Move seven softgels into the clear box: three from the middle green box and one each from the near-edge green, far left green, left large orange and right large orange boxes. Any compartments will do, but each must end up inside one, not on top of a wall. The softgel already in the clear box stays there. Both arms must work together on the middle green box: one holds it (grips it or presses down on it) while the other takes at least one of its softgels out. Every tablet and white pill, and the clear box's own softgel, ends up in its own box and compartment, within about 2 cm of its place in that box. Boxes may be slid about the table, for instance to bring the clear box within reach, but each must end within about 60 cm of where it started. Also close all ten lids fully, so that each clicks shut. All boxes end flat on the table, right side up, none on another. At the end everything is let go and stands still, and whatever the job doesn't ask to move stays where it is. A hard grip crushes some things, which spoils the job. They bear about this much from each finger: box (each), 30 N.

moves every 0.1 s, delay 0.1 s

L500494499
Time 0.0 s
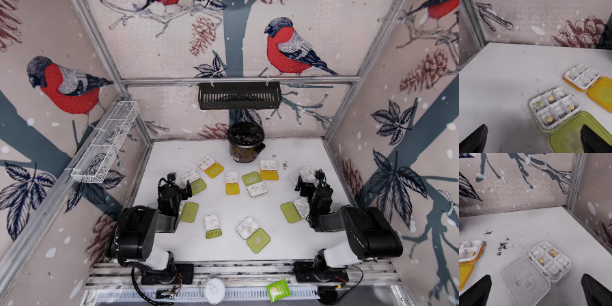C550 R593696367520526594598503479091 L434701366496530595600493507091

L499488499500499499500
L502479494498498498500
L504472490497497497500
L511478480493495494500
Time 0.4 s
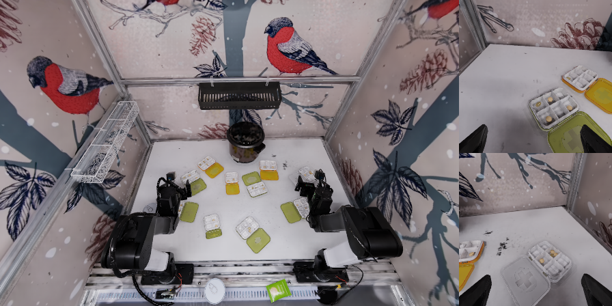C550 R593696367520526594598503479091 L435695365496529596599492506091

L515490470489493492500
L523506455482492489500
L527513445477491487500
L532513439475491486500
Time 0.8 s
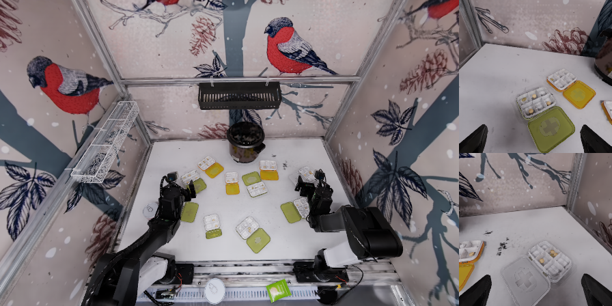C550 R593696367520526594598503479091 L446689354500535593598481507091

L531514435473490486500
L531517432471490488500
L529519429470489489500
L527517427470490492500
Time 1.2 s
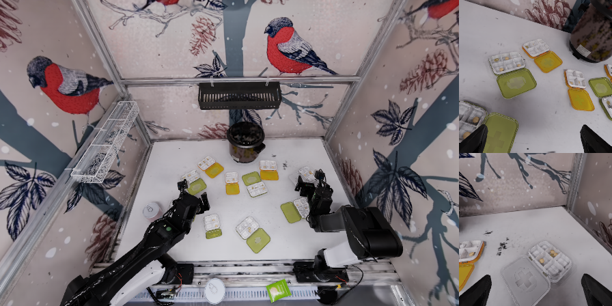C550 R593696367520526594598503479091 L465688335513555582594466508091

L524514428471490495500
L518514433474491500500
L514511439477492503500
L505513453483494504500
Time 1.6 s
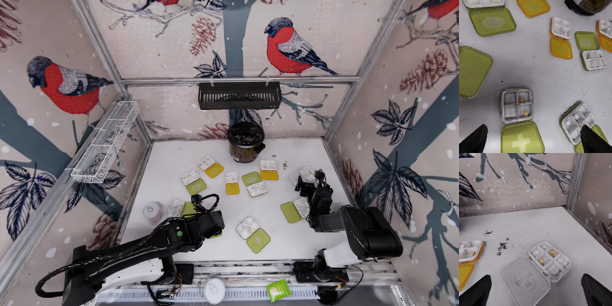C550 R593696367520526594598503479091 L480692313518575563593466515091

L502515465487495504500
L497523477492497504500
L496529485495498505500
L494527491497499505500
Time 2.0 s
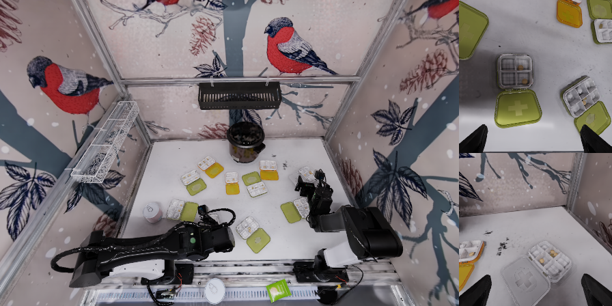C550 R593696367520526594598503479091 L483697304517581556593468519091

L493523496499499504500
L495512498
L496506499
L495503499
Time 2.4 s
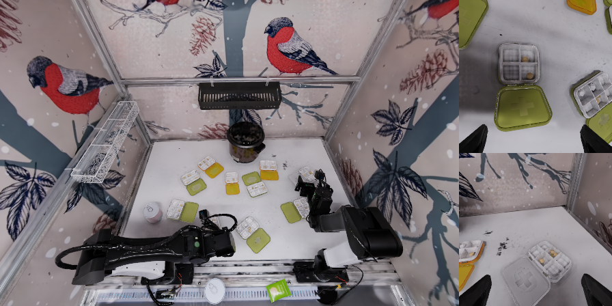C550 R593696367520526594598503479091 L483702303516582555593469519091

L493503499500500504500
L492504499500500504500
L491504499500500505500
L492504499500500505500
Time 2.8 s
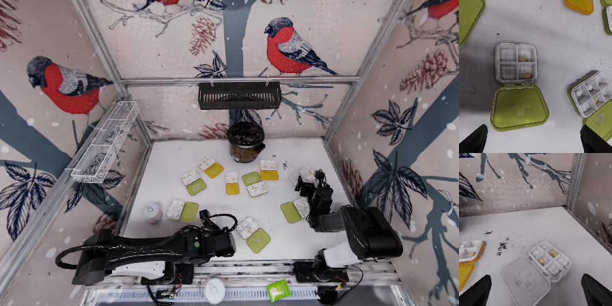C550 R593696367520526594598503479091 L483702303516582555593469519091

L493502499500500504500
L494501500500499503500
L495500500
L497500501
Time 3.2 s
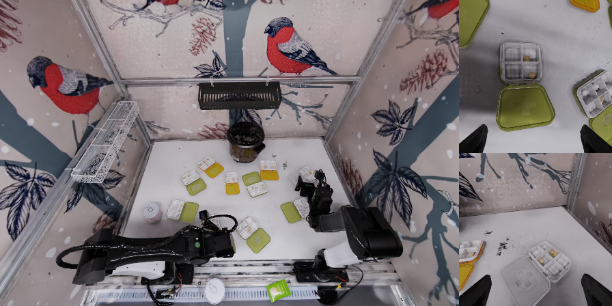C550 R593696367520526594598503479091 L482703303514583554594472520091

hold
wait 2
L499500503
L498501506
L498503507501499501500
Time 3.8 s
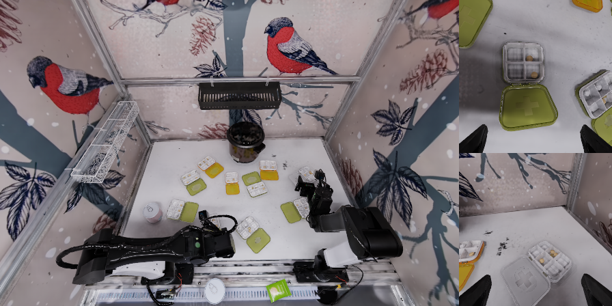C550 R593696367520526594598503479091 L481703303513583554594472520091

L499504507501499502500
L501506507500499504500
L502509508500499506500
L503510508499498507500
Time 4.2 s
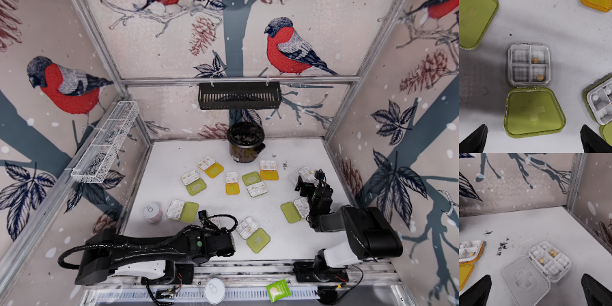C550 R593696367520526594598503479091 L479706304506584553595478523091

L505509508499498506500
L507507509499498505500
L509505509500499504500
L510504508500500503500
